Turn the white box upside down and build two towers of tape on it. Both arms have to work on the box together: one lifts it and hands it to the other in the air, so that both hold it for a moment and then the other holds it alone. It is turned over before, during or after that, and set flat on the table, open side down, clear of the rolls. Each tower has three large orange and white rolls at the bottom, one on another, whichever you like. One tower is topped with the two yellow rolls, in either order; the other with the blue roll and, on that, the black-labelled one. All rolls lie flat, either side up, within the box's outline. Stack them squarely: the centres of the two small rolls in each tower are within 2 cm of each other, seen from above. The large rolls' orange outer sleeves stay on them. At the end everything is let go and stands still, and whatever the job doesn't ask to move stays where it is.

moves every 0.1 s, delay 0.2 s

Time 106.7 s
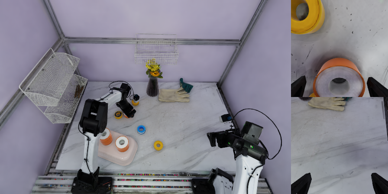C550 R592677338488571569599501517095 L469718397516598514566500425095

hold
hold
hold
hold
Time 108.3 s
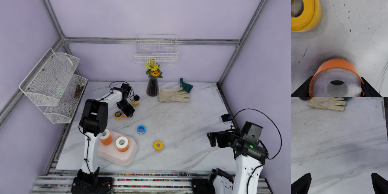C550 R592677338488571569599501517095 L469715397515598512567499426067

L509422464
L502430439
L497437427
L493454416
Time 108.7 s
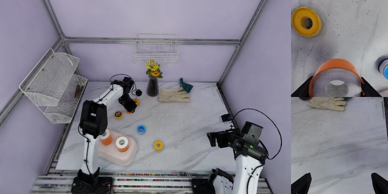C550 R592677338488571569599501517095 L473697391515598513566499425067

L491467416
L492474419
L492476422
L492477425503498499490
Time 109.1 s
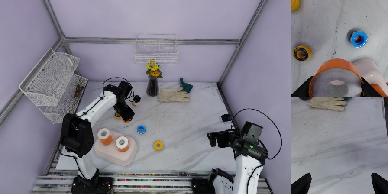C550 R592677338488571569599501517095 L471686363515598511565499424067

L492479426503498499490
L492483439502498499490
L492487451
L493493473500496500490
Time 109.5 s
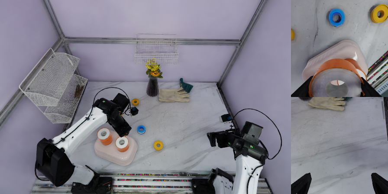C550 R592677338488571569599501517095 L469679339516598513564500423067

L494498486500497501490
L496499494
L497499497
L497499497
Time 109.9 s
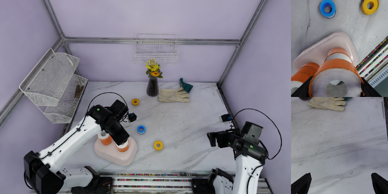C550 R592677338488571569599501517095 L468678333516598513566499424067

L497498498
L498498498
L499497499
hold
